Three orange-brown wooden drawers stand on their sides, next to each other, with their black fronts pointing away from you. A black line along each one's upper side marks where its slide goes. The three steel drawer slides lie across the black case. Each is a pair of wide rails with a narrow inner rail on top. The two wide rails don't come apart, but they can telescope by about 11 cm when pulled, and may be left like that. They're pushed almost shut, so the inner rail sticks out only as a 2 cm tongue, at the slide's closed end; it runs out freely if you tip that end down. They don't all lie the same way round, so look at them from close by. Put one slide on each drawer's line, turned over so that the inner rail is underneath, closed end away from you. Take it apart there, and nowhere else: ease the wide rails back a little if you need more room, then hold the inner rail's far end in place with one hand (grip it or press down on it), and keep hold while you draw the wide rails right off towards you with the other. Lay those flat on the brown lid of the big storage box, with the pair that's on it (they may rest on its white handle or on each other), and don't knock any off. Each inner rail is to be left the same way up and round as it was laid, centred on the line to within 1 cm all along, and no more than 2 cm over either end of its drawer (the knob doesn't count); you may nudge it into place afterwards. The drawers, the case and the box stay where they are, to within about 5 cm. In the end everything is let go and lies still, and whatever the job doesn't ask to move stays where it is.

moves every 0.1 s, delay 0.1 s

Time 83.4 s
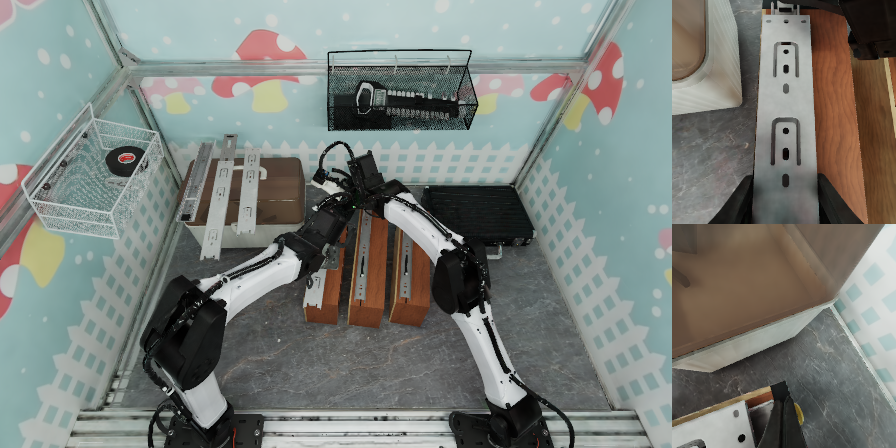C551 R494683419438565544543481588000 L492688380507579561599499490040

R519562473479502485500 L499499496499500499490
R519561474480502485500 L498500492498499500490
R519561475480502485500 L496499479497498500490
R519561475480502485500 L494498466497498500490
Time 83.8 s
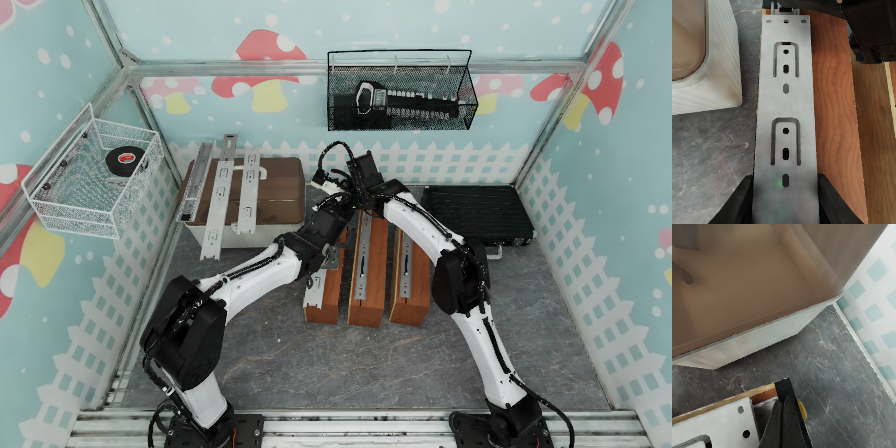C551 R494684418439566543543482589000 L492688379507579561599499490040

R519561475480502486500 L491499454497498500490
R518561476480501486500 L489501448
R518560476480501486500 L489503448499497501490
R518560476481501486500 L488505449499497502490
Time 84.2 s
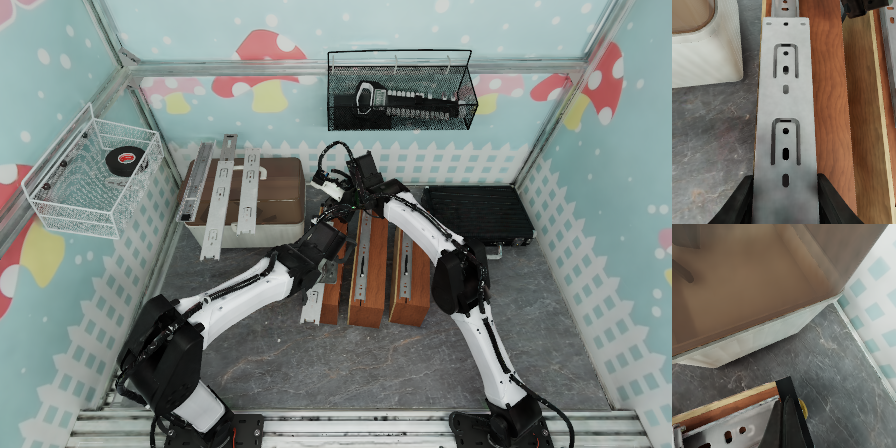C551 R495684418439567543543482589000 L491685366508580559599497490041

R518560476481501487500 L487507450499496503490
R518560477481501487500 L485508449499496503490
R518560477481501487500 L484510449499496503490
R518559477481501487500 L482512449498496504490
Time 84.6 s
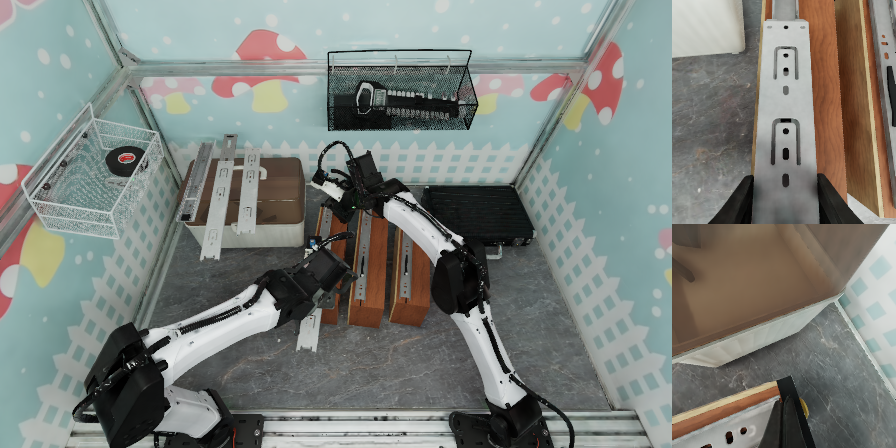C551 R495684418439567542542482589000 L490684351509579560599496491040

R518559477481501487500 L481513449498495505490
R518560477481501487500 L479515449498495506490
R518559478482502487500 L477516449498494506490
R518559478482502487500 L476516449498494506490
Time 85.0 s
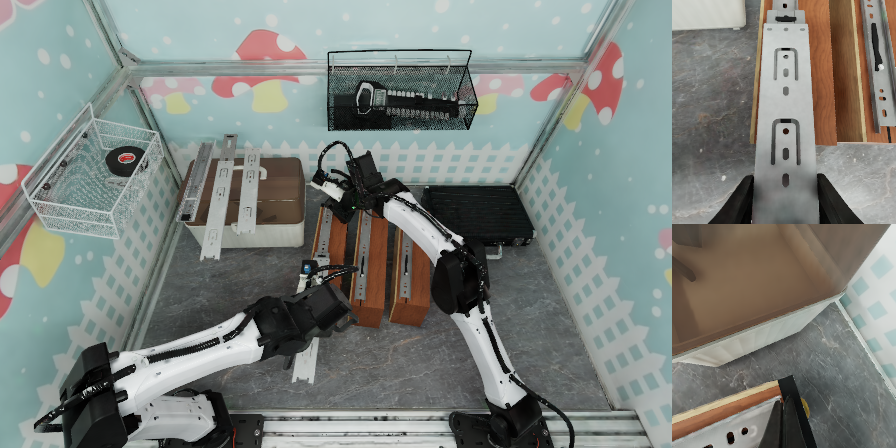C551 R495684418439567542542483589000 L489683334511578561599493492040

R518559478482502487500 L476516450498495507490
R518559478482502487500 L477516451498496507490
R518559478482501487500 L482516459498499508490
R518559478482501487500 L487516466498503508490
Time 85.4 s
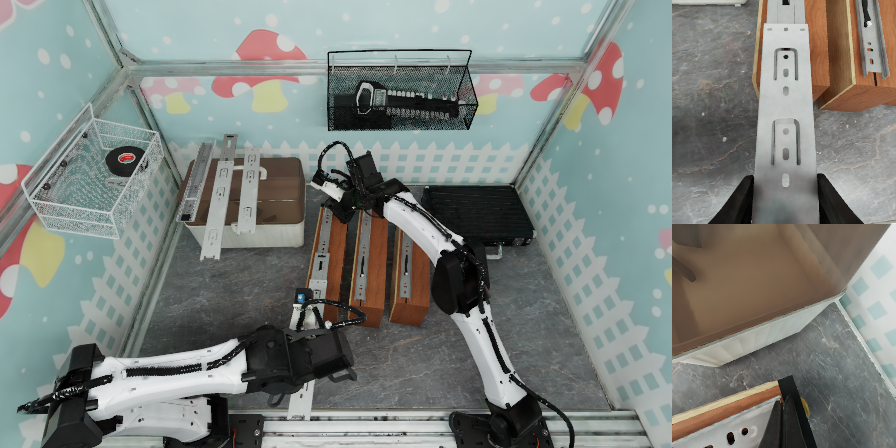C551 R495684418439567542542483589000 L488683319512578562599491492040

R518559478482502487500 L488516479498503509490
R518559477482501487500 L488516487498503509490
R518559478482502487500 L489515492498503509490
R518559478482502487500 L489515494498503509490
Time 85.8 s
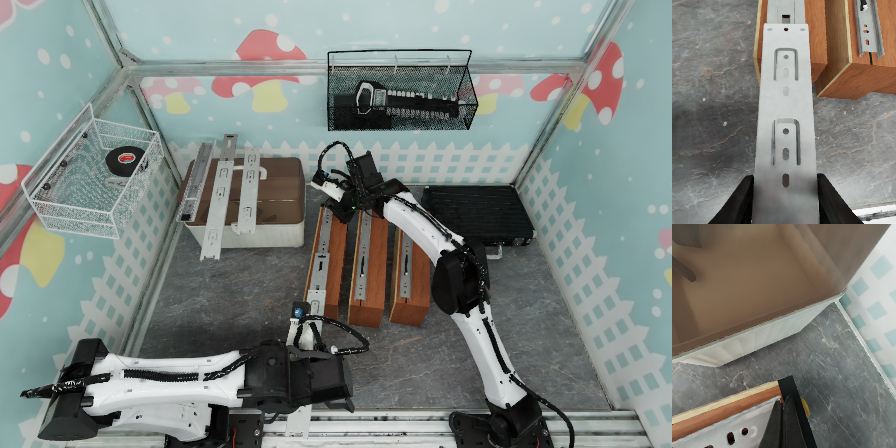C551 R495684418439567542542482589000 L488683315513577562599490492040

R518559478481502487500 L489515494498503510490
R518559478481502487500 L489515494498503510490
R518559478482501486500 L489514494498503509490
R518559478482501486500 L491513495497502508490
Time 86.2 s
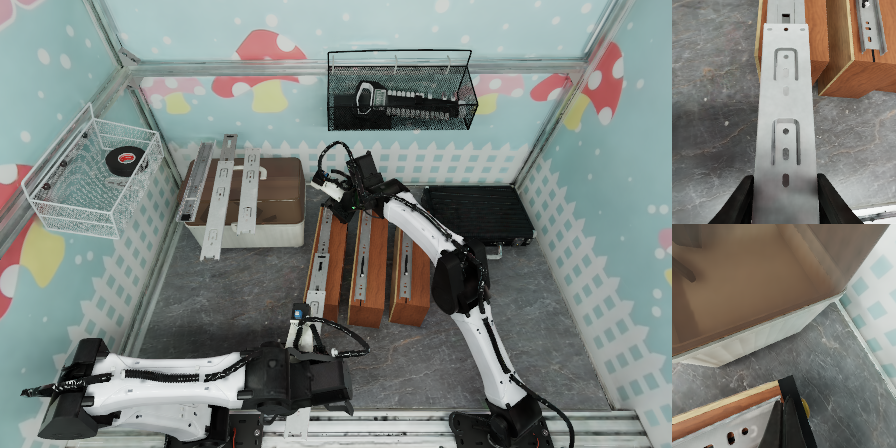C551 R495684417439567542543483589000 L487683315512577563599492491040

R518559478482501486500 L494510496497502506490
R518559478482501487500 L495507497497501504490
R518559478482501487500 L496505497497501503490
R518559478482501486500 L497504497497500502490
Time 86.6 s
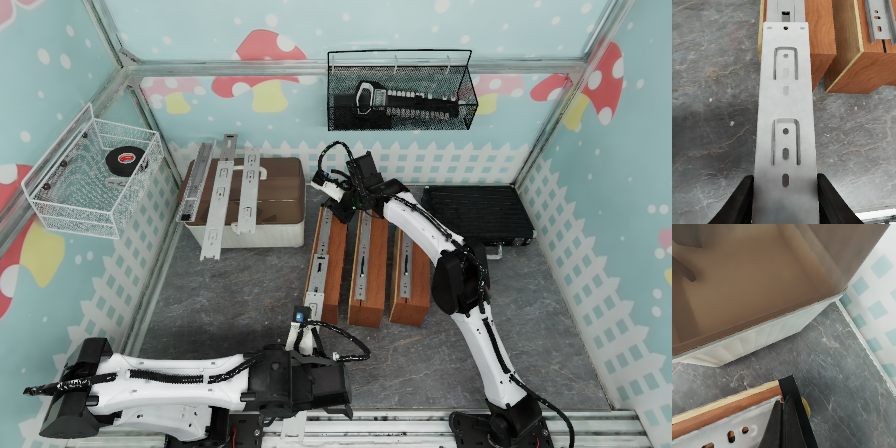C551 R495684417439567542543483589000 L486685315509577563599496490040

R518559478482501486500 L498503497
R518559478482501487500 L499502498
R518559478482501487500 L499501499
R518559478482501487500
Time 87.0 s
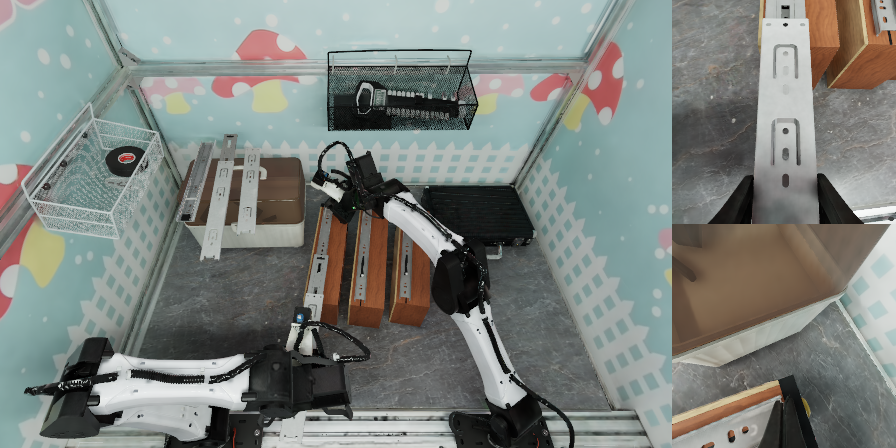C551 R495684417439567542543483589000 L486686314508579561599498489040

R518559478482501486500
R518558478482501487500 L500499502
R518559478482501487500 L501498502
R518558478482501487500 L501498501
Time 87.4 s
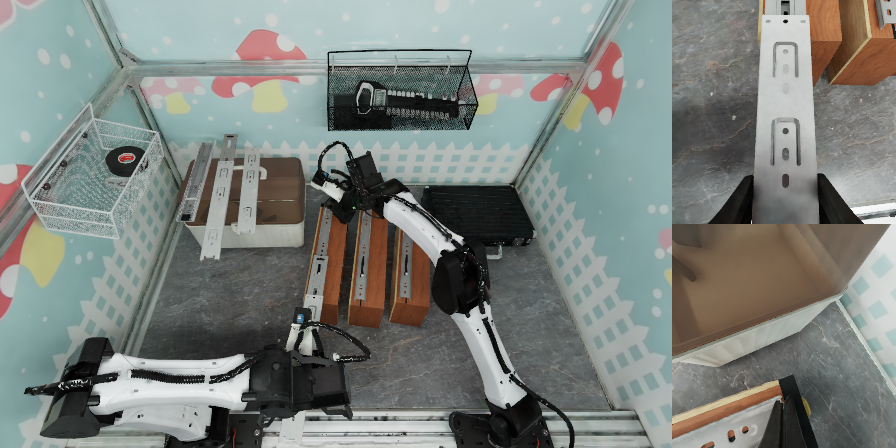C551 R495684417439567542543483589000 L486687313508580560599498489040

R518559478482501487500 L501498501
R518559478482501487500 L501498501
R518558478482501487500 L501498502
R518559478482501487500 L501498502
R518559478482501487500 L501498501
R518558478482501487500 L501500501
R518558478482501487500 L501502500501500499490
R518559478482501487500 L501503501
R518559478482501487500 L501505501502500499490
R518559478482501487500 L500505501502500499521
R518559478482501487500 L500505501502500499521
R518559478482501487500 L500503502502500499519
R518559478482501486500 L499502503503499500500
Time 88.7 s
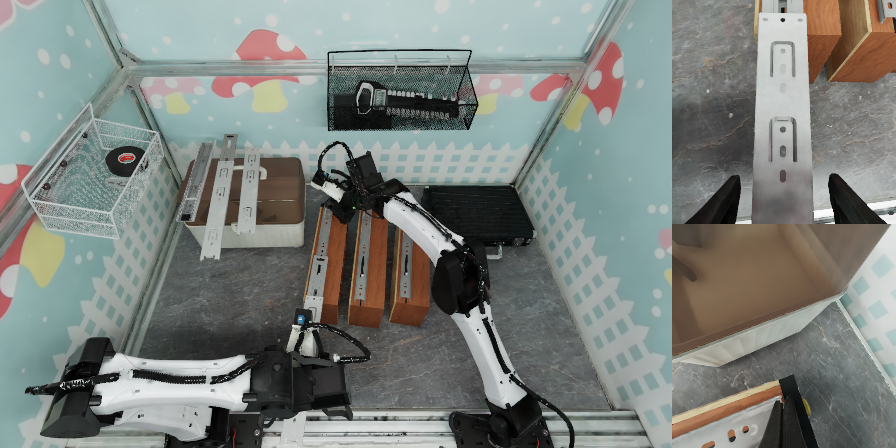C551 R495684417439567542543483589000 L486688313509580559599497489060

R518558478482501486500 L497501504504499500500
R518558478482501487500 L497501504504499501500
R518558478482501487500 L497500504504499501500
R518558478482501487500 L498498505504499500500
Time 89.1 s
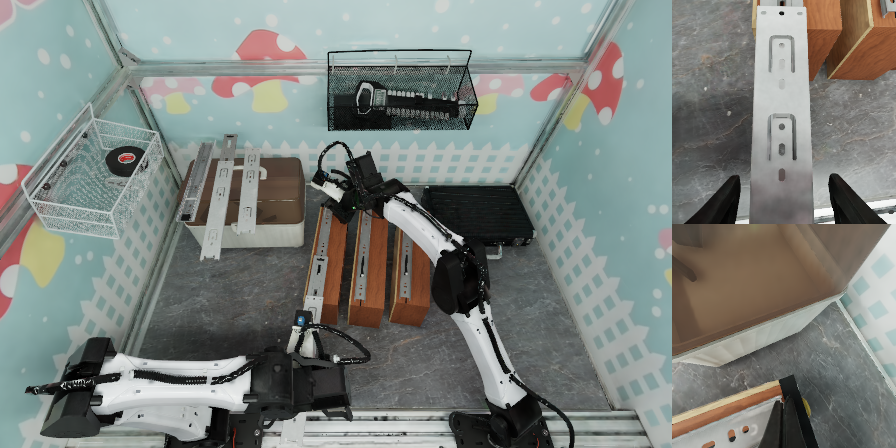C551 R495684417439567542543483589000 L486688312509580559599497489060

R518558478482501487500 L499498512504499500500
R518558478482501487500 L500499517
R518558478482501487500 L503499529
R518559478482501486500 L505499538
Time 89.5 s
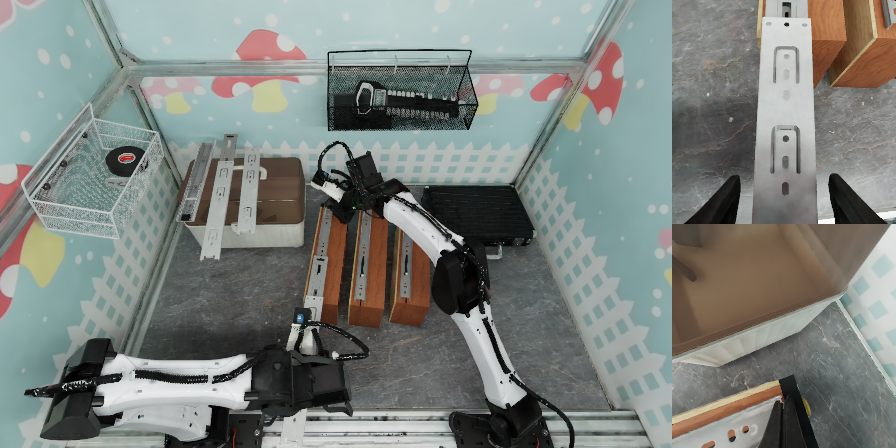C551 R495684417439567542543483589000 L486689317508579561600497492060

R518558478482501487500 L507499535501503501500
R518558478482501487500 L509501527500506501500
R518558478482501487500 L511502513499507501500
R518558478482501487500 L509502506498506500500
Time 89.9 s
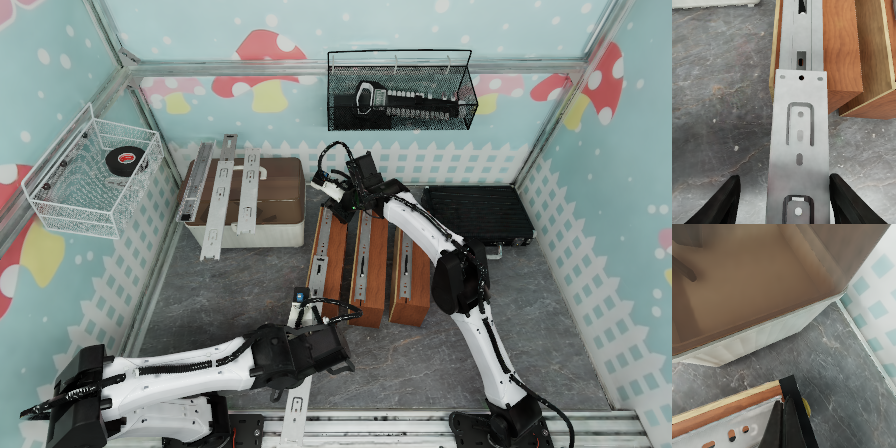C551 R495684417439567542543483589000 L485688327506577564600498493060

R518558478482501487500 L507502500498505500500
R518558478482501487500 L505502500497503500500
R518558478482501487500 L504503500497502500500
R518559478482501487500 L504503500498502500500
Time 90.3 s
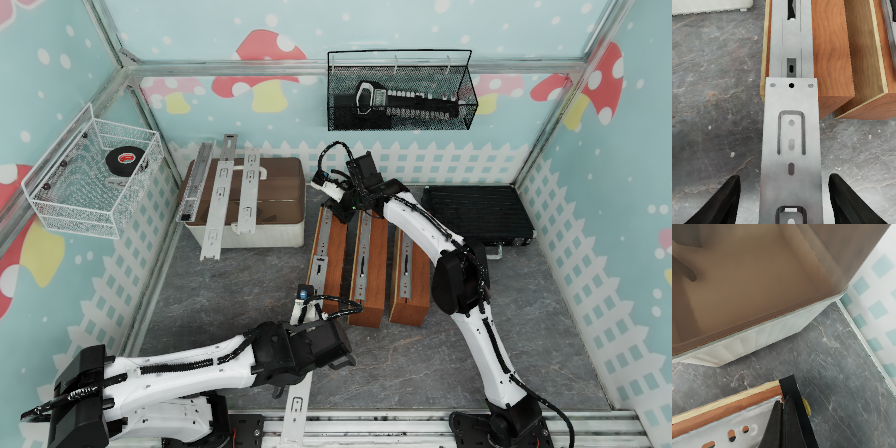C551 R495684417439567542543483589000 L486688327507577563600499490060

R518558478482501487500 L504501500
R518558478482501487500 L503500499
R518559478482501486500
R518559478482501487500
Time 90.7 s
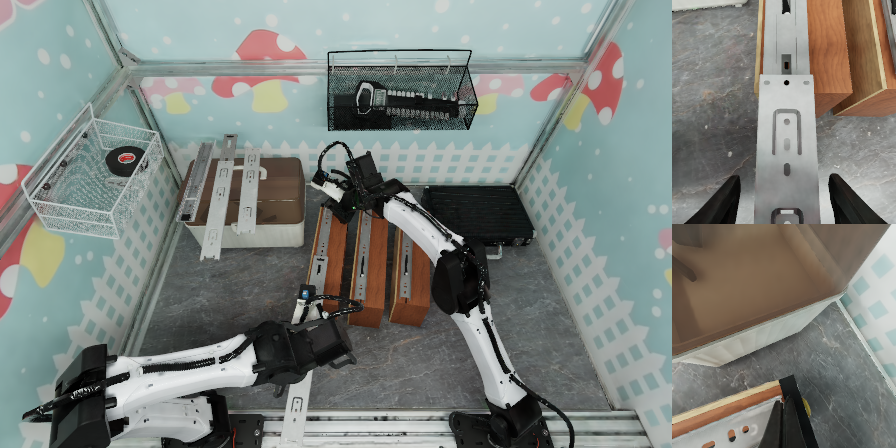C551 R495684417439567542543483589000 L487689327508578562599499489060

R518558478482501487500
R518558478482501487500
R518559478482501486500 L500500501
R518558478482501487500 L500501501
R518558478482501487500
R518558478482501487500 L500503500
